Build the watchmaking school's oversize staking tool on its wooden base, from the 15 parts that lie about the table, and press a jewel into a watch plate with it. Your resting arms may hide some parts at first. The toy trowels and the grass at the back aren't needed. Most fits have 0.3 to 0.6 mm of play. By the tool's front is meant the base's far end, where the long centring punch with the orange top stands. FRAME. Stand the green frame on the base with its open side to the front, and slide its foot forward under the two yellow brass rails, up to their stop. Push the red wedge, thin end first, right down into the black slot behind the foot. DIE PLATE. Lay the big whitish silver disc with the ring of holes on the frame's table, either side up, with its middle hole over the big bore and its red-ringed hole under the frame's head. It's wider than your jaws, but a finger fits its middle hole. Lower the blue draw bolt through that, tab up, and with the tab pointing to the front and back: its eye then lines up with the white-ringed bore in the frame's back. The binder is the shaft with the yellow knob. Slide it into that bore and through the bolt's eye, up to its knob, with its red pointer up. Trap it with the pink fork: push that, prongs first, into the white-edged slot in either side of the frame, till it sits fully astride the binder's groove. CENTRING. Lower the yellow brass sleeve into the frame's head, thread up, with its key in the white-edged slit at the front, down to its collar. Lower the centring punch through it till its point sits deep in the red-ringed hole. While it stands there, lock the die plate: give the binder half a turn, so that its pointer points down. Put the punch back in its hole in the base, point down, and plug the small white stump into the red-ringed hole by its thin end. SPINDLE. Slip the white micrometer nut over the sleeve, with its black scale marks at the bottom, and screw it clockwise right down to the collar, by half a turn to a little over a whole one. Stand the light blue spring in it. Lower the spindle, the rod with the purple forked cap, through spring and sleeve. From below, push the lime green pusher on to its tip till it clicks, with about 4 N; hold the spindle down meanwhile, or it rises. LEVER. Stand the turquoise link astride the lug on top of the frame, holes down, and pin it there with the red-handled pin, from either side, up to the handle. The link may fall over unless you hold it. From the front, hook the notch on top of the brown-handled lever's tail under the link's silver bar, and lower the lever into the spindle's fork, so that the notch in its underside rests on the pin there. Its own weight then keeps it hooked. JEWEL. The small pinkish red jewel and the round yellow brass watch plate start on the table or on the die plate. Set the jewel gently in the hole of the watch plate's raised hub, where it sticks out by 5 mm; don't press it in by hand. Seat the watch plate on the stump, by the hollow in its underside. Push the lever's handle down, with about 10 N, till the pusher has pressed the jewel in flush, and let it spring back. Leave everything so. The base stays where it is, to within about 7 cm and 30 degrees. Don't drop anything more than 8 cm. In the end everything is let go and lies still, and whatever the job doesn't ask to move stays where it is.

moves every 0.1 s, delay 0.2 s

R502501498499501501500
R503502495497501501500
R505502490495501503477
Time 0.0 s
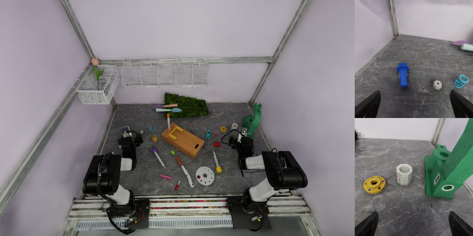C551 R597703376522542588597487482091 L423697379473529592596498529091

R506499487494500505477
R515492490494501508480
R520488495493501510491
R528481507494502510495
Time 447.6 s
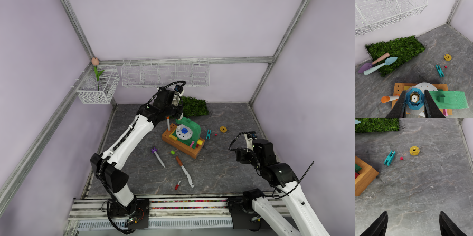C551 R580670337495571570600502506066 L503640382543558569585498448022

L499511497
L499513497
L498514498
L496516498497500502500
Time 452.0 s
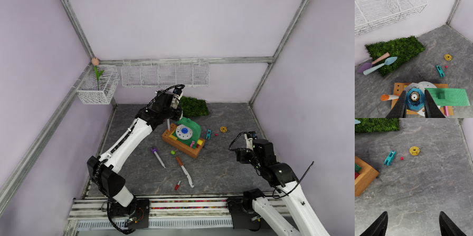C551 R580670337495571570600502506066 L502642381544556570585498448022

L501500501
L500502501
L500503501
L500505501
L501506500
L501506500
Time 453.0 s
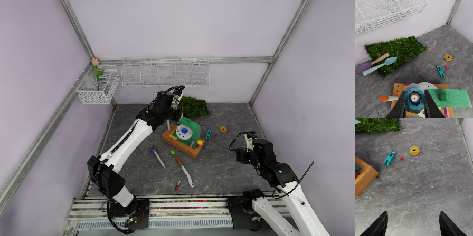C551 R580670337495571570600502506066 L502643381544556570585498448022

L500502500
L500502500
L500502500
L500502500
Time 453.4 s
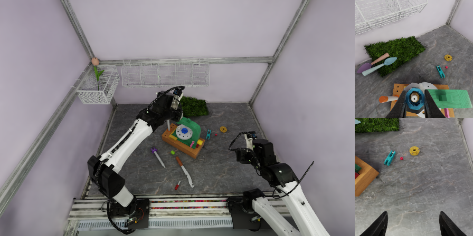C551 R580670337495571570600502506066 L502643381544556570585498448022

L500502500
L500501500500500500526
L500501500500500500526
L500500500500500500514
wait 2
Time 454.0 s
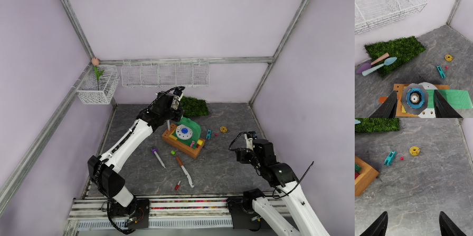C551 R580670337495571570600502506066 L502644381544555570585498448047

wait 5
R499500501 L498500496499500501500
R498499501500499499500 L496499492498500501500
R498500501 L490495485497500502500
L485492479496500502500
L480489474495495502500
L477488471495492501500
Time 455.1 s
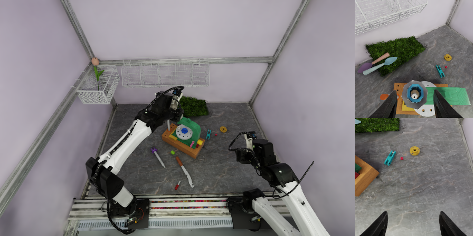C551 R580670337494571570600502506066 L500641379544556570585498448047

L474494468494484500500
L473500466493479499500
L477515469491475498500
R501498501 L479527475490473498500
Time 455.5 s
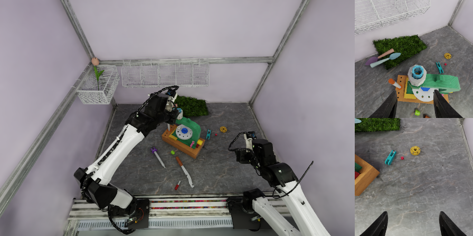C551 R579671337494571570600501507066 L494634367537555574591496458047

R501498501 L485543484489472498500
R501498501 L488551488489472499500
R501498501 L490540494491477499500
R500498501 L490537494493478499500
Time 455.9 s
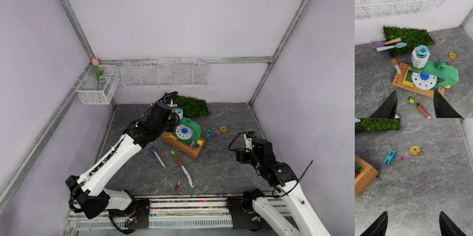C551 R580671337495571570600501507066 L492643361524561576597491477047

R500498501 L491539494493477499500
L493540494493481500500
L494543493492480500500
L493547493491479501500
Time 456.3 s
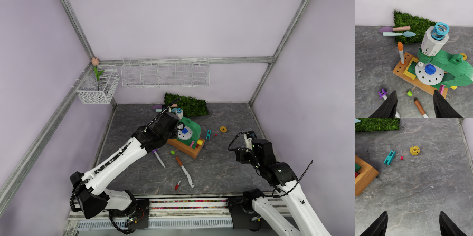C551 R580670337495571570600501506066 L490653358512565575599487495047

L494544493492481502500
L493548491490481503500
L492549489490479502500
L492543490491482503500
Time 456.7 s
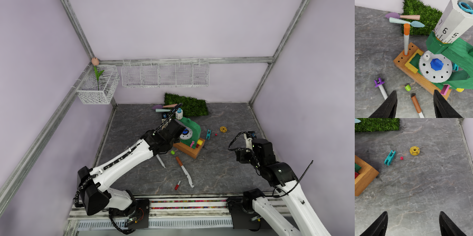C551 R580670337495571570600501506066 L490664356502570571598484513047

L491548488491481503500
L491549488490479503500
L491543489491482504500
L491546488491481505500
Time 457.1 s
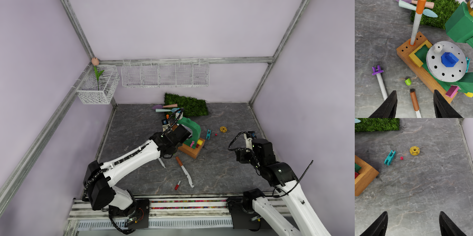C551 R580670337495571570600501506066 L491674354494575566594483528047

L490548486491480505500
L489542486492482505500
L489546488491481506500
L490547490490480505500
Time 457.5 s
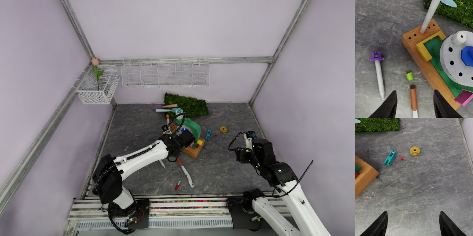C551 R580670337495571570600501506066 L491686352485580559588484544047

L491542492491483506500
L494540495490484506500
L497533499492486505500
L499529502492487504500
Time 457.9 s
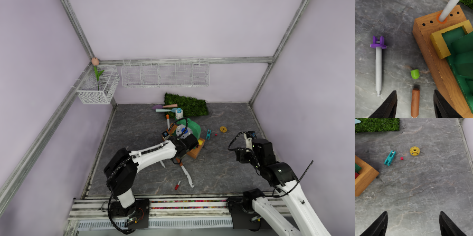C551 R580670337495571570600501506066 L491698351476583551580488558047

L498526501492489505500
L495522500493490505500
L494518500493493506500
L493516498493494507500
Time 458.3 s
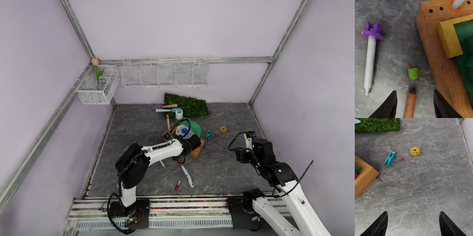C551 R580670337495571570600501506066 L494705353473585545574489566047

L492515499494495507500
L491515498494496508500
L490516498493496508500
L491516499493496508500
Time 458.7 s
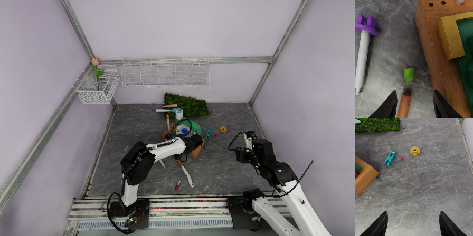C551 R580670337495571570600501506066 L495707355471586543572489569047

L490514497494497508500
L489511495494498508500
L488509493494498508500
L488509493494498508500
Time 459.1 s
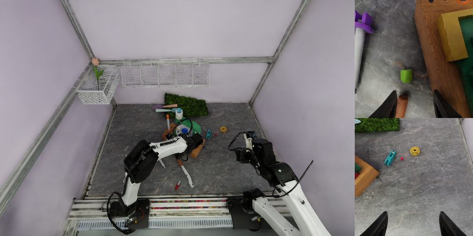C551 R580670337495571570600501506066 L496709356470586542571490570047

L488509493494498508500
L488509493494498508500
L489508494495499507500
L490504495497499505500
L493500497498499503500
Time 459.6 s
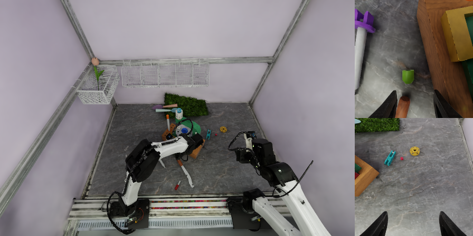C551 R580670337495571570600501506066 L494711355466586538570496571047

L496499498
hold
hold
hold
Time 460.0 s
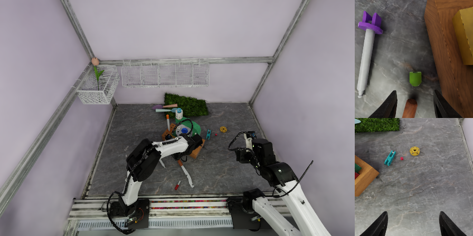C551 R580670337495571570600501506066 L493711354464586536570499572047

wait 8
L502505505502500499500
L503509509503500498500
L501514512503500498500
L497517511
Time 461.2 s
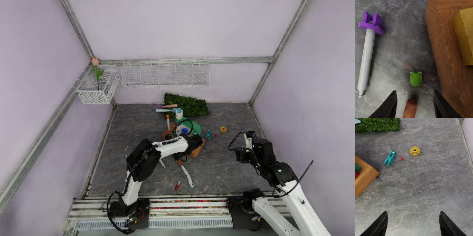C551 R580670337495571570600501506066 L494712355465586537569497572047

L495517509
L493517505
L493515502
L492514501
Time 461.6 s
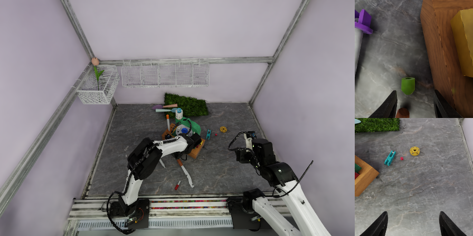C551 R580670337495571570600501506066 L493716358466586538568494573047

L492512500499502502500
L492512500498502503500
L491512499498501503500
L492511497498502503500
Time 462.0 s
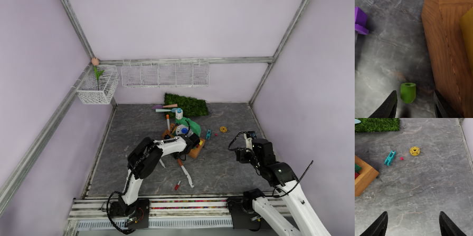C551 R580670337495571570600501506066 L492718359466586538568494573047

L493509497498502503500
L495506497498502503500
L495505497499502502500
L496505498499502502500
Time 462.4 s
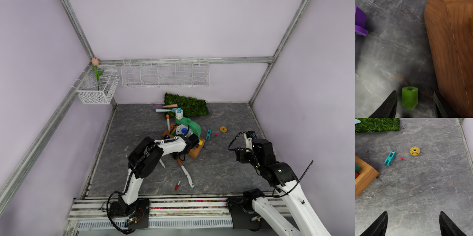C551 R580670337495571570600501506066 L491719359465586538568496573047

L495505498499502502500
L496503498
L497502499
hold
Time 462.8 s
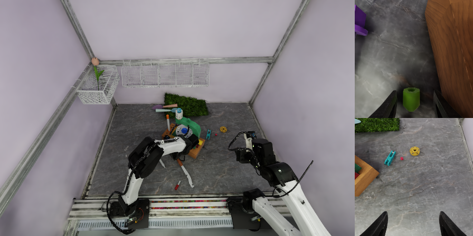C551 R580670337495571570600501506066 L490720358464586537569497572047

hold
hold
L500500500500500500494
L500500500500500500494
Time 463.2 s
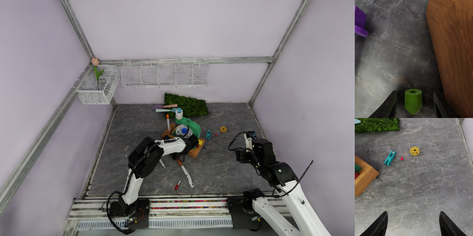C551 R580670337495571570600501506066 L490720358464586537569498572047

L500500500500500500488
L500500500500499500488
L500500500500500500488
L500500500500500500488
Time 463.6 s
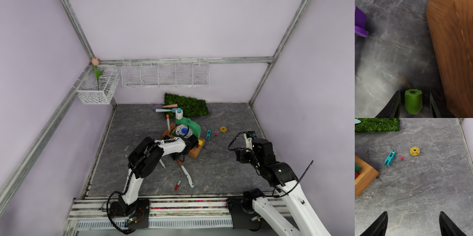C551 R580670337495571570600501506066 L490720358464586537569498572031

L500500500500500500488
L500500500500499500488
L500500500500500500489
L500500500500500500494
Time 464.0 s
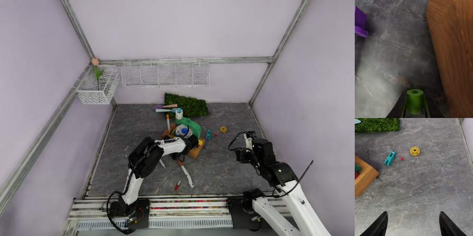C551 R580670337495571570600501506066 L490720358464586537569498572021

L500500500500500500494
L500500500500500500494
L500500500500500500504
hold
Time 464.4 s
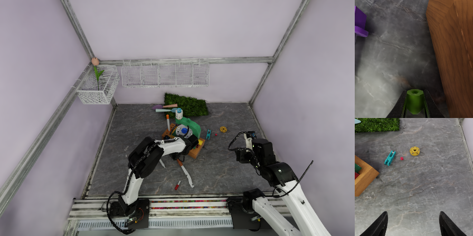C551 R580670337495571570600501506066 L490720358464586537569498572021

hold
R501500500 L498492496498500502500
R502500500500501500500 L496485493497501503500
R501500500 L493471491497504503500
L493457491499507501500
L496456494500508499500
L491452496502512497500
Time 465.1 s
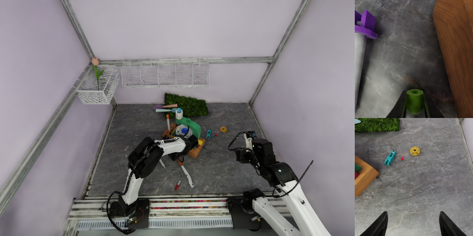C551 R580670337495571570600501506066 L487716356462586536571502570021

L484455495502515497500
L484466495501514498500
L482472508502518497500
L481479519502524496500
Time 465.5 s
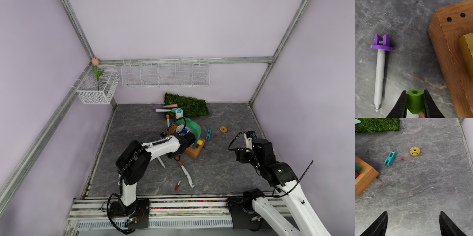C551 R580670337495571570600501506066 L483705355467586540578500563021

L475486525501527497500
L477486530502530496500
L490486527503527495500
L492487527504528495500
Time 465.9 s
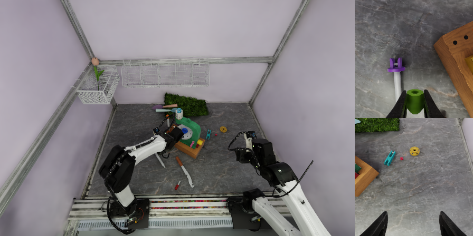C551 R580670337495571570600501506066 L471702359474586543587502549021

L490486528505529496500
L490486526505526495500
L489486531507524495500
L492488535508525495500
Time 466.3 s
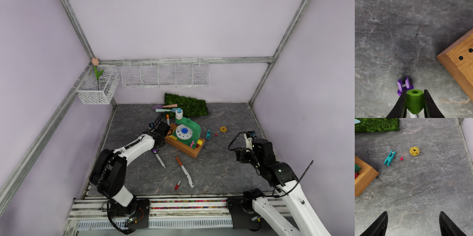C551 R580670337495571570600501506066 L462702365484587546595502530021

L496489532508522495500
L502497532508519496500
L509504532507517496500
L511510531506514497500
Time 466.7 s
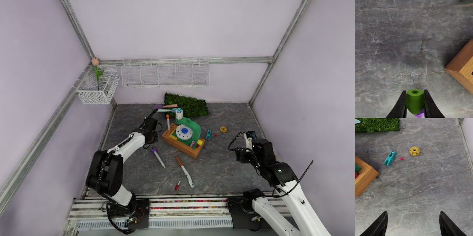C551 R580670337495571570600501506066 L455701373492587549599500515021

L509507530506511496500
L509499527508509496500
L510495525508507496500
L510494523508505496500
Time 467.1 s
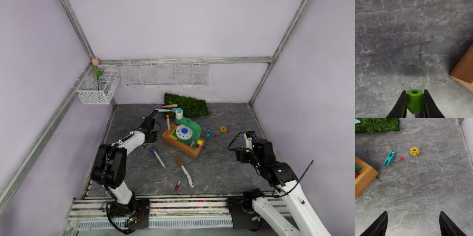C551 R580670337495571570600501506066 L454709377496588548600501506021

L510495520506504496500
L509494520506504496500
L508493520506503496500
L508492521506503496500
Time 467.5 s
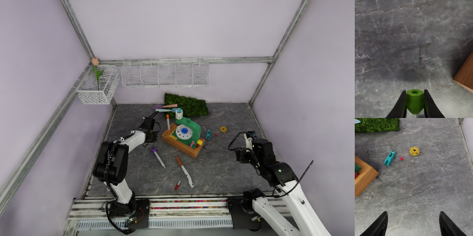C551 R580670337495571570600501506066 L454712378496588547600502504021

L508492521506503496500
L509490520507503495500
L510488518507503495500
L510486517508503495500
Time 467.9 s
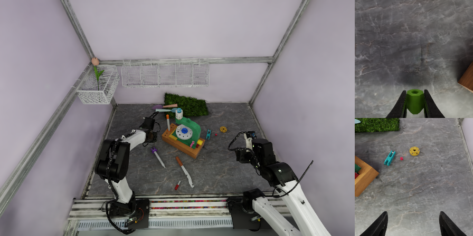C551 R580670337495571570600501506066 L453714379496589546600502504021

L510486517507503495500
L510486517507503495500
L510486516507502495500
L509487515507502496500
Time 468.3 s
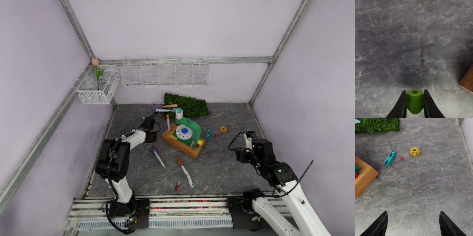C551 R580670337495571570600501506066 L454714380497589546600501504021

L506491510505501497500
L504495505503501499500
L502497502
L501498501
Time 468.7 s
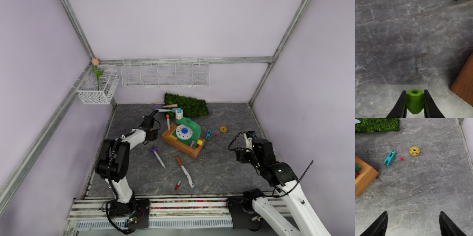C551 R580670337495571570600501506066 L456711383501586551600498502021

L501498500
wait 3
L500501501501500500500
L500502504502500500500
L500510504
L501516503502499499500
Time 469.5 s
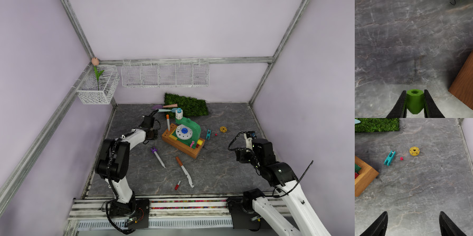C551 R580670337495571570600501506066 L456710385501585553600497502021

L500520500
L500525495
L499524492496500501500
L500523491496500501500
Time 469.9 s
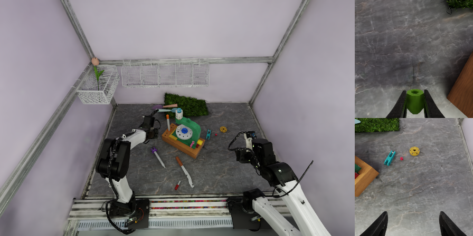C551 R580670337495571570600501506066 L456712387502583556600497502021

L499522491496500501500
L499521491496500501500
L498522489495500501500
L498522488495500501500
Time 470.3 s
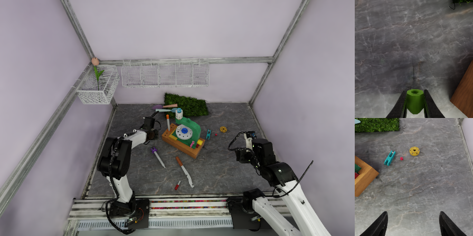C551 R580670337495571570600501506066 L456714387502583555600497502021

L498520488495500501500
L499518489495500501500
L499516490496500501500
L499515490496500501500
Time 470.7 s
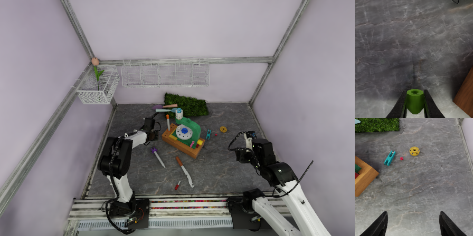C551 R580670337495571570600501506066 L456716386501584554600497502021

L499515490496500501500
L499516490496500501500
L499514491496500501500
L499508494
L500502498
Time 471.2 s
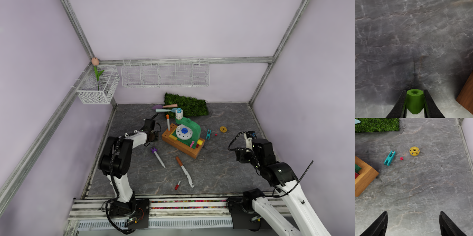C551 R580670337495571570600501506066 L456719384501586552600498502021

hold
hold
L499499500500499500526
L499500500500499500526
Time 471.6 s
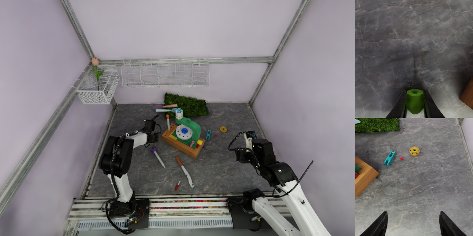C551 R580670337495571570600501506066 L456720383501586551600498502025

L499500500500499500516
hold
hold
hold
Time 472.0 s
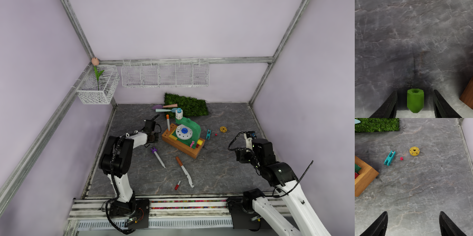C551 R580670337495571570600501506066 L456720383501586551600498502046

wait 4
R500501499 L500498496499500500500
L499496493498500500500
L499490487497500500500
L499483481496500501500
L498471477499497501500
L498462476501495502500
L499458473504489503500
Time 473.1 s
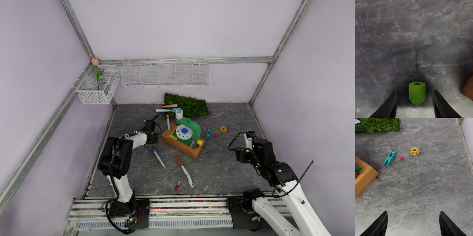C551 R580670337495571570600501506066 L456717380500587549600499503046

L500459472507484504500
L498469474506484504500
L498473473508481504494
L499474471511478504494
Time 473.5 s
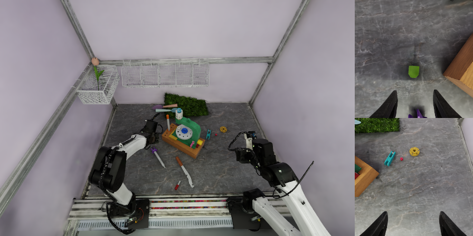C551 R580670337495571571600501506066 L459704373492582556599500514045

L501480466513475503500
L504484465515474503500
L501495466516473502500
L499503466516472502500
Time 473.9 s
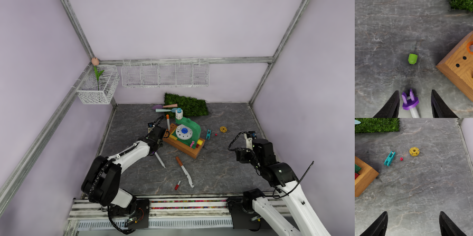C551 R580670337495571571600501506066 L464699363479575563595500531040

L497512469515475502500
L496515476513478503500
L494518481510482503500
L493515484508485503500
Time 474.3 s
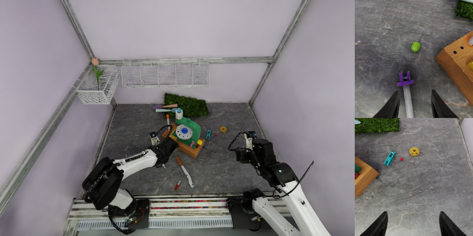C551 R580670337495571570600501506066 L468704354466566567588496548040

L492508489506489503500
L493507491503493504500
L493507492501495505500
L494507492500497506500
